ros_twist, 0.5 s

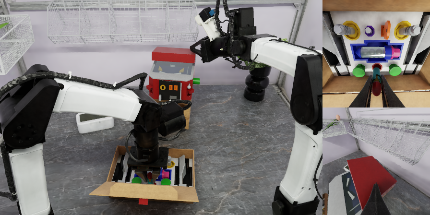R 477 -117 310, 67 67 -32, 70 -71 -1, 0. L 155 34 70, 2 -3 -100, -14 -99 2, 16. Camera -357 22 678, 81 -3 -58, -4 -100 0

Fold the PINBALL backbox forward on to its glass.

right_twist: {linear: {x: -0.020, y: 0.006, z: -0.023}, angular: {x: -0.12, y: 0.12, z: -0.03}}
right_gripper: {position: 0.000}
left_twist: {linear: {x: 0.001, y: -0.002, z: 0.002}, angular: {x: -0.01, y: 0.00, z: -0.01}}
left_gripper: {position: 0.001}
